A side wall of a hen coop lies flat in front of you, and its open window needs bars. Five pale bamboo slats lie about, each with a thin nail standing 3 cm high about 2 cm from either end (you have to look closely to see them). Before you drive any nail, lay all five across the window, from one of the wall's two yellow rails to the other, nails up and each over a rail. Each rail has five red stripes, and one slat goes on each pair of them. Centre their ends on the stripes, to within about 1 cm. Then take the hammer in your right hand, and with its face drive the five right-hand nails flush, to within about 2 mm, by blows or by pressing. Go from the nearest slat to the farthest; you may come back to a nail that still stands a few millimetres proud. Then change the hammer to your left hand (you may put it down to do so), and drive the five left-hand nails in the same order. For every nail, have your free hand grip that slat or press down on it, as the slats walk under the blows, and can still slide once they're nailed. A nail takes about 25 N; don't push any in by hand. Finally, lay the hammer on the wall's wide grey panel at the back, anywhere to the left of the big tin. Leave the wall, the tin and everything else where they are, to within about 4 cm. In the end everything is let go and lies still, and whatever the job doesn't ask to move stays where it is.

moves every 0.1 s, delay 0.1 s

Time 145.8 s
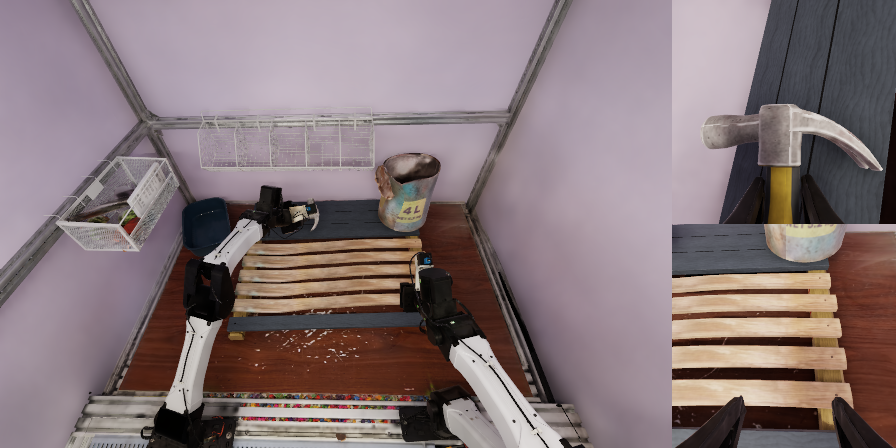C550 R547681350499566575600500501059 L464695426550563559521557421025

L513485501505507494490
L513483501505506494490
L513483501504506494490
L512485502504505494490
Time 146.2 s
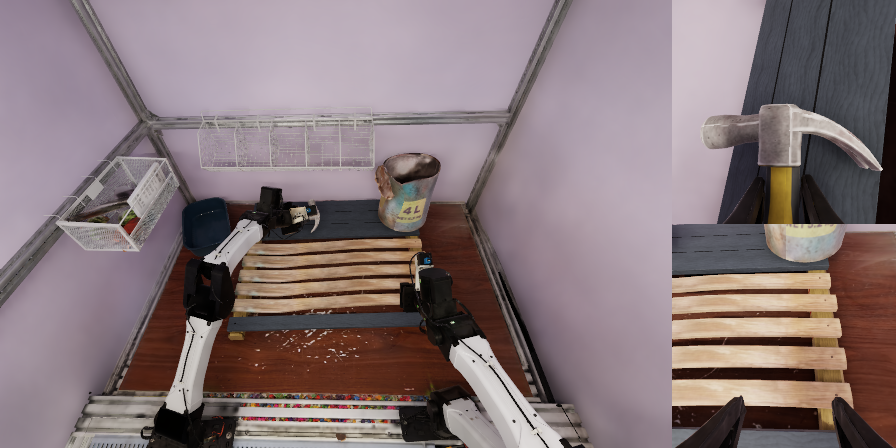C550 R547681350499566575600500501059 L464695426552563558519557420025

L510486502504504495490
L507488503504502496490
L504490503503501498490
L502493502
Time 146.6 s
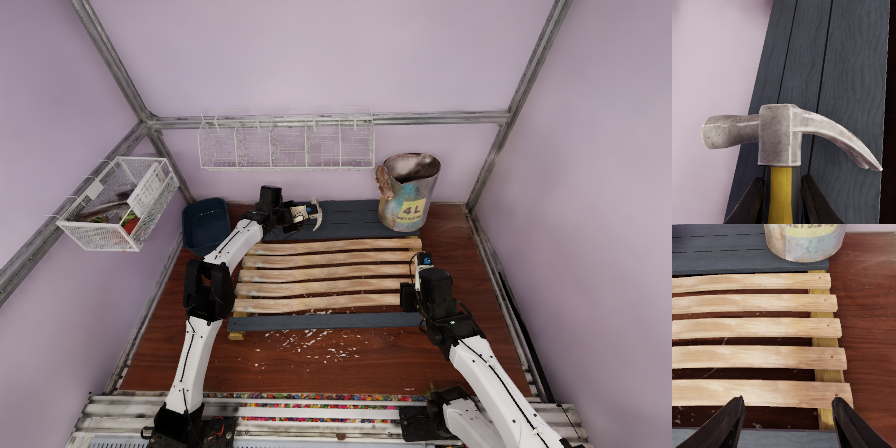C550 R547681350499566575600500501059 L467693426557559557519559421025

L501496500
L500498500
hold
hold
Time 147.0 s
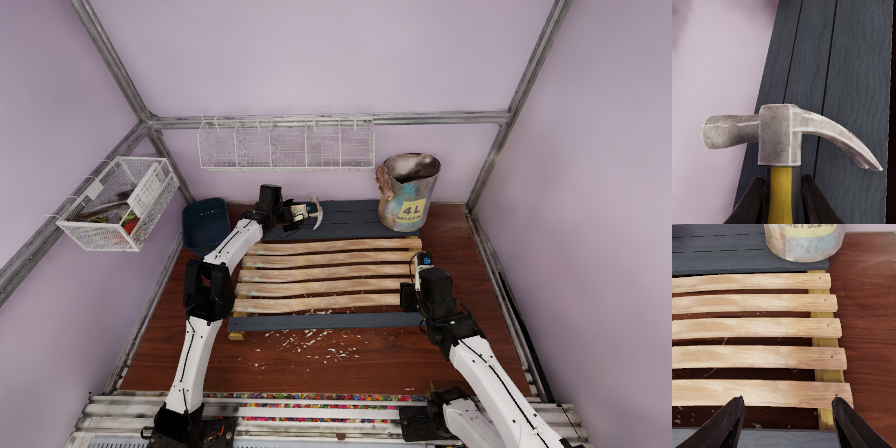C550 R547681350499566575600500501059 L467691427557558558519560422025

L500508499500499500490
L500517499501499499490
L500524500
L499527498
L499515500
L499507501
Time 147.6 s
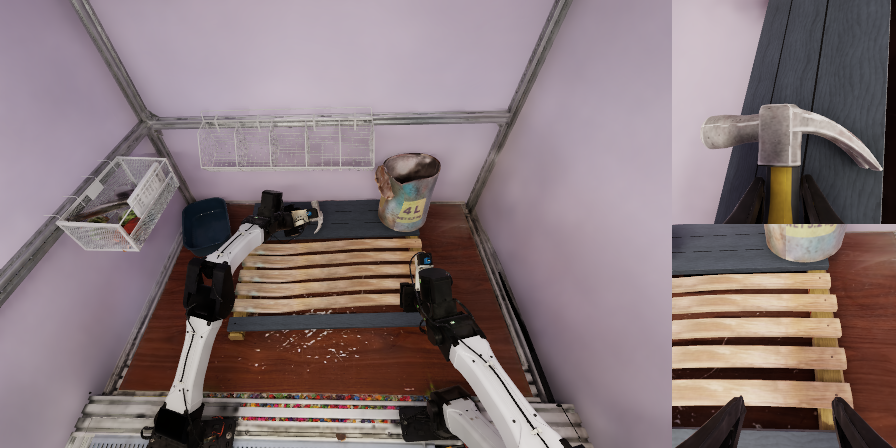C550 R547681350499566575600500501059 L467697426557558558519560422025

L499507500
L499510498
L498511497
L498511497
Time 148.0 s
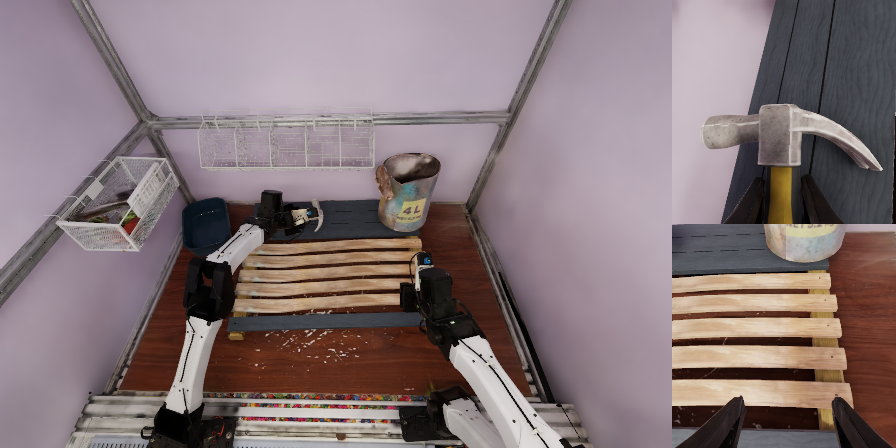C550 R547681350499566575600500501059 L467697427558556560520561424025

L498509497498499501514
L498507497498499502508
L497506497498499502517
L496508495496499503507
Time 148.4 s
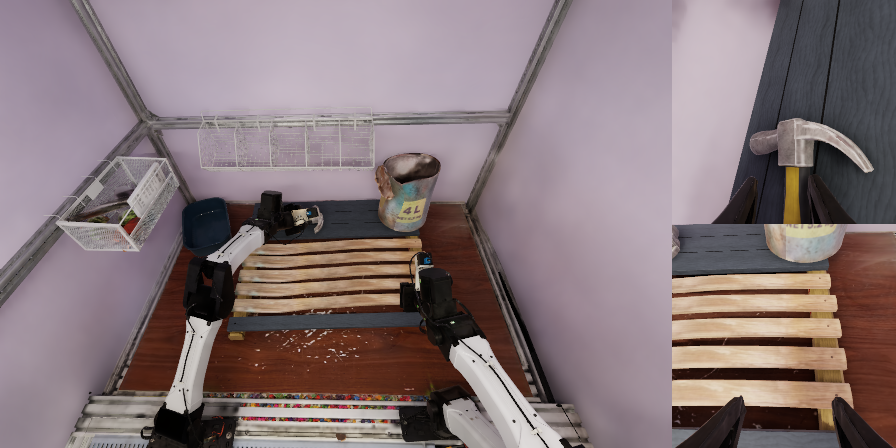C550 R547681350499566575600500501059 L468696429559552562521564426036

L495512492494499503515
L496513492493499503510
L496514492493499503505
L496513492493499503500
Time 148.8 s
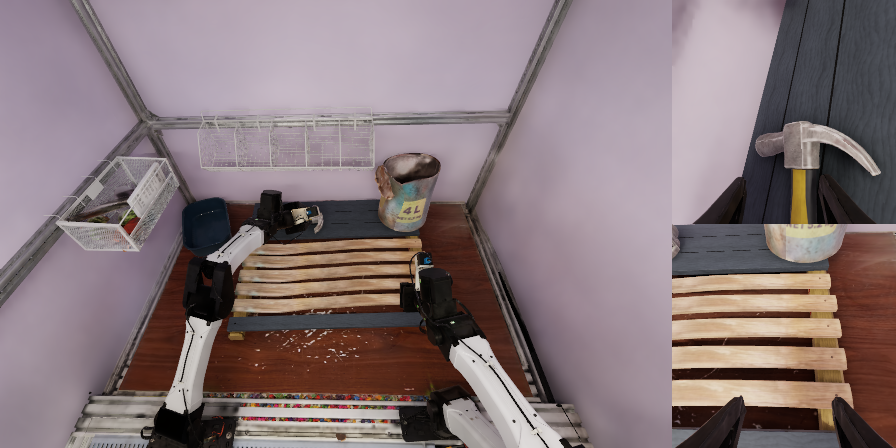C550 R547681350499566575600500501059 L468695429559551562521565427051

L496513492493499503500
L496514492493499503500
L495508493493499503500
L495501494494499503500
L495484495496500502500
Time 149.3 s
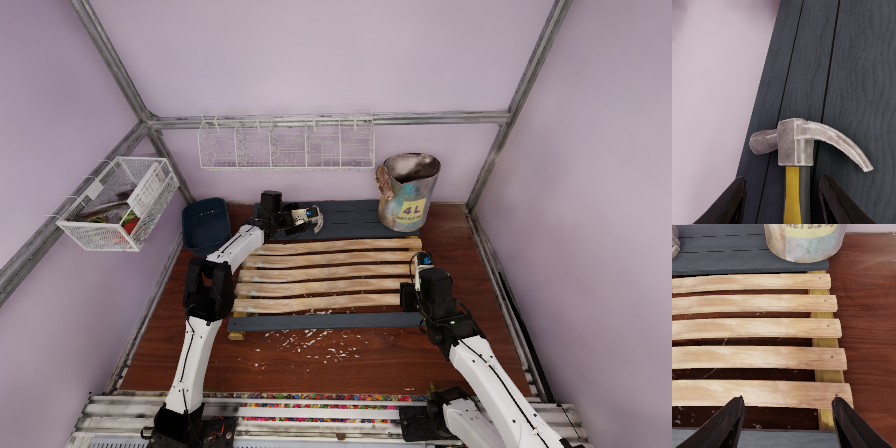C550 R547681350499566575600500501059 L467697428558554561521562424051

L495466498
L493456493498496499500
L491456485496493498500
L484471468491484494500
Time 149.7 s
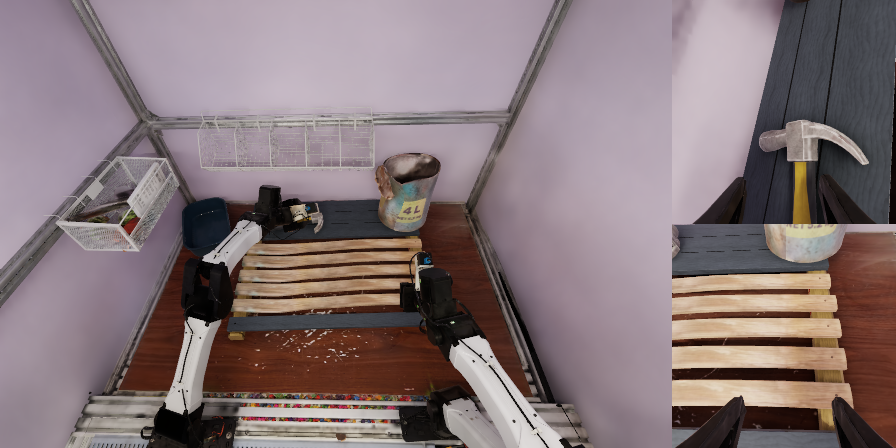C550 R547681350499566575600500501059 L466688426558555560521561424051

L480490456487478491500
L476508447484471488500
L477509448486466486500
L478505448489464485506
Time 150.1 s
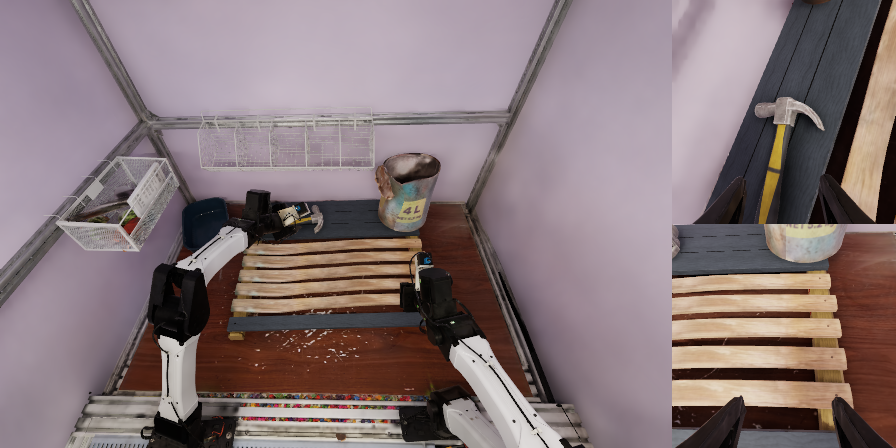C550 R547681350499566575600500501059 L458684410548560563541548423051

L477499448492463484506
L474495449494462483505
L471495448495462483500
L470497446495462483500
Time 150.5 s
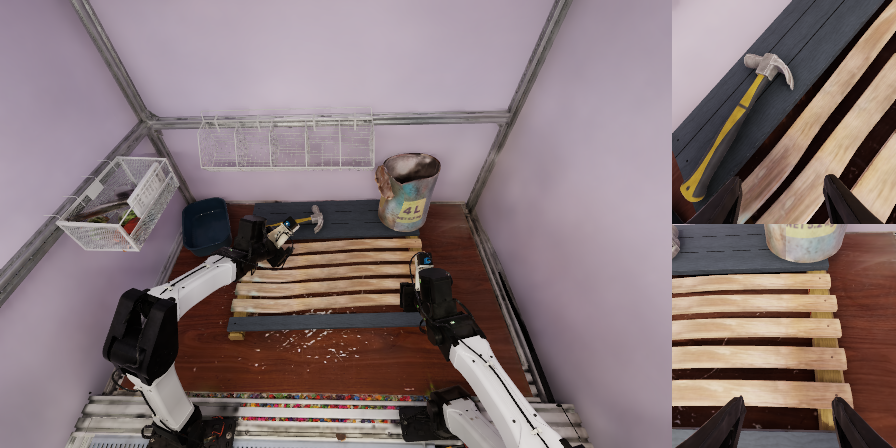C550 R547681350499566575600500501059 L452684388535563570569533436058

L470500444494462484500
L470501442495461484500
L468503441495461484500
L466507438493461485500
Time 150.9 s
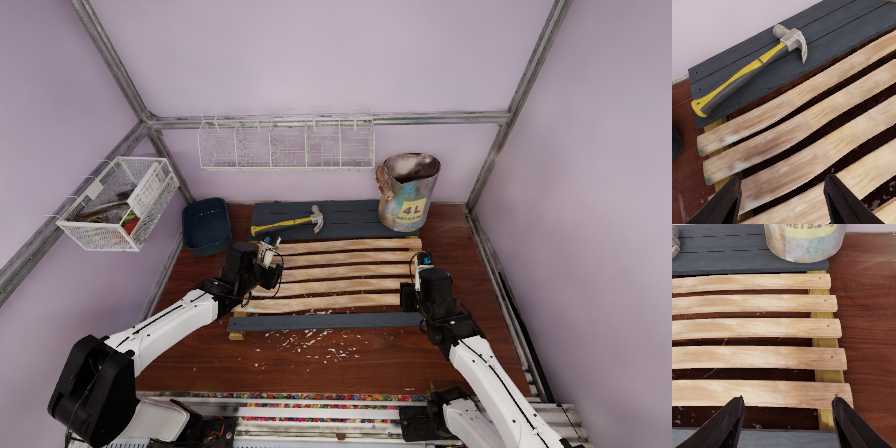C550 R547681350499566575600500501059 L444681367521560577591517462058

L464510438492461486500
L470513454493469491500
L475516470493477496500
L480519486493484500500
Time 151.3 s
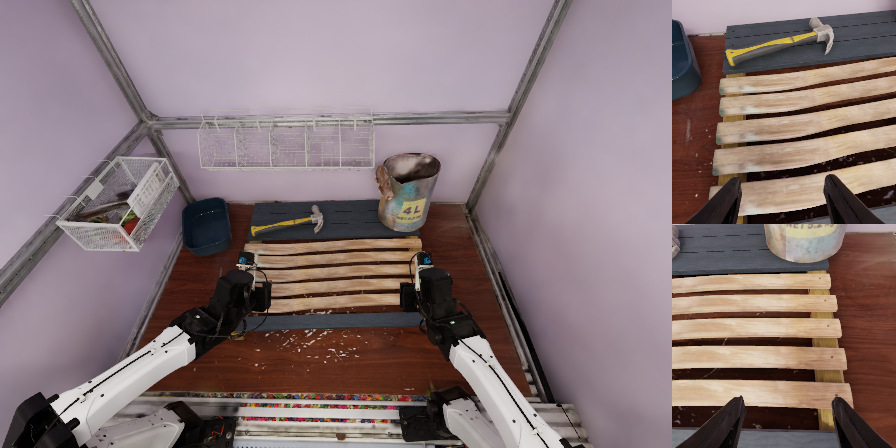C550 R547681350499566575600500501059 L438678350509559580599500489058

L485519493494490503500
L490516495495494504500
L492514496495496504500
L493512497496497504500
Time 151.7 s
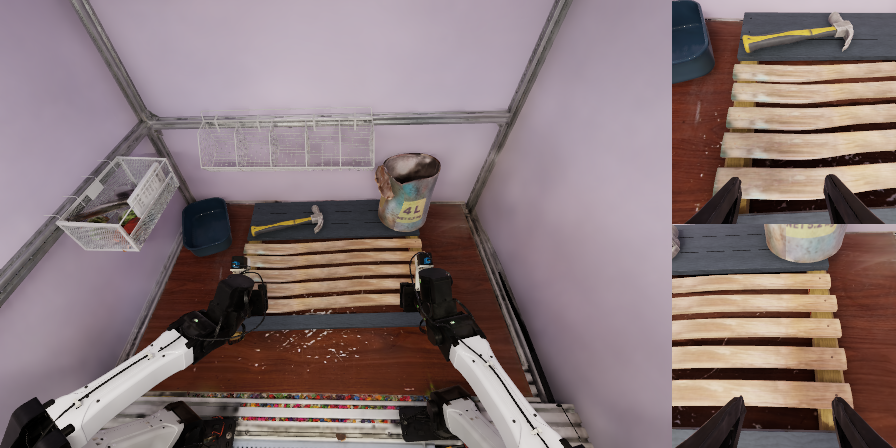C550 R547681350499566575600500501059 L435680348503561579600497498058

L494512497496497504500
L495511498497498504500
L496510499497498504500
L498508499497499503500
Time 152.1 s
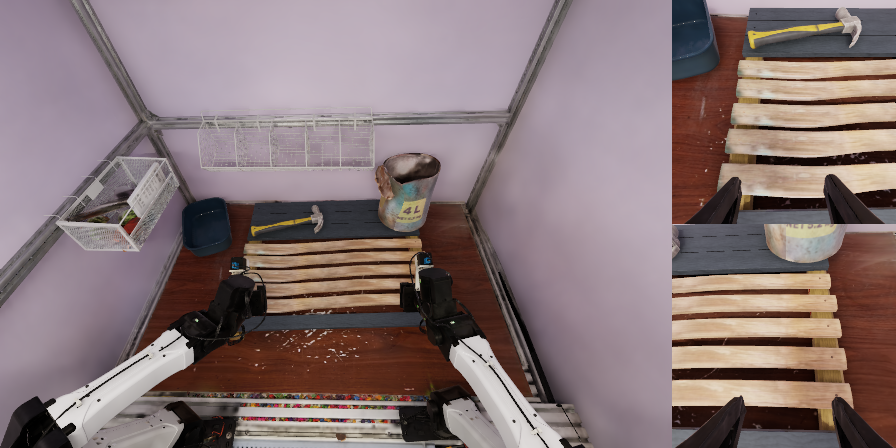C550 R547681350499566575600500501059 L434681347500563578600500500058

L499504500
hold
L501498501
L501497501
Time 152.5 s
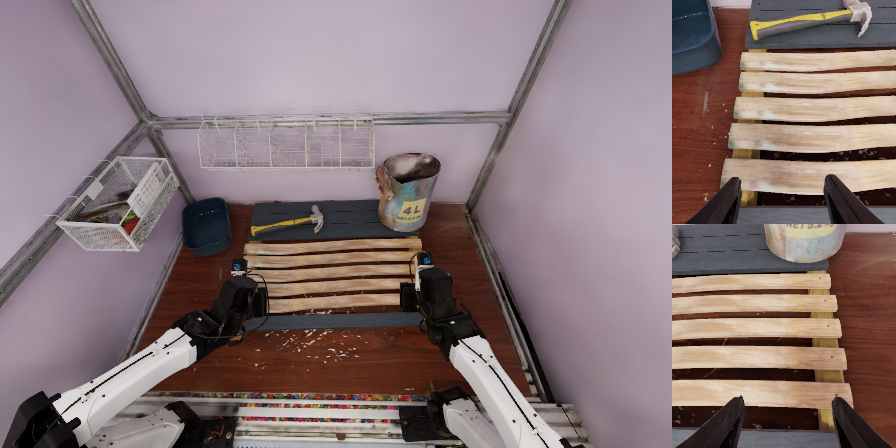C550 R547681350499566575600500501059 L433683347498565576600502501058

L501497501
L501498501
L501497501
L501497501
L501497501
L501497501
L501497501
L501497501
L501497501
L501498501
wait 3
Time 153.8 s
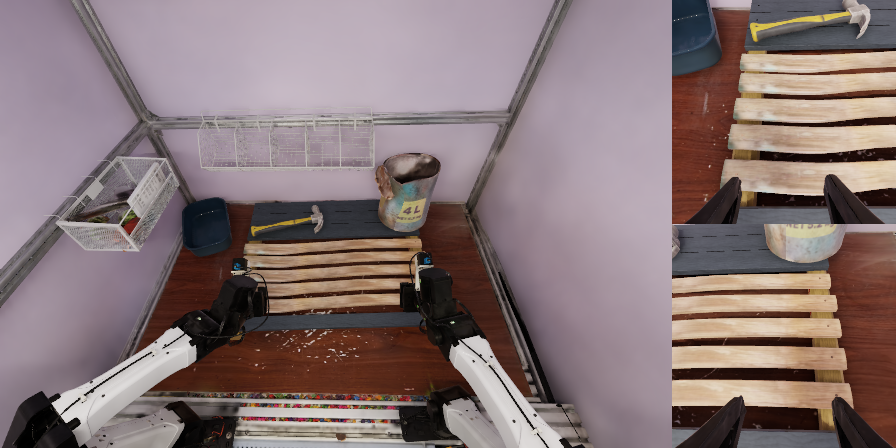C550 R547681350499566575600500501059 L434683347498564577600502501058

hold
hold
hold
hold
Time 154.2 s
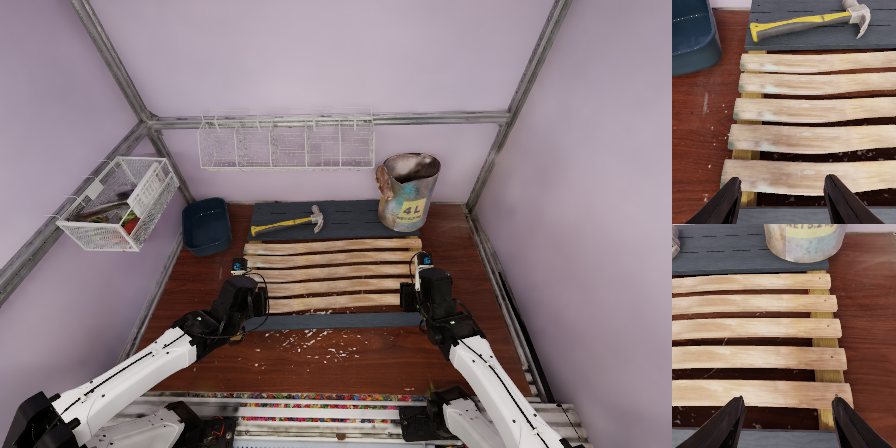C550 R547681350499566575600500501059 L434683347498564577600502501058

done
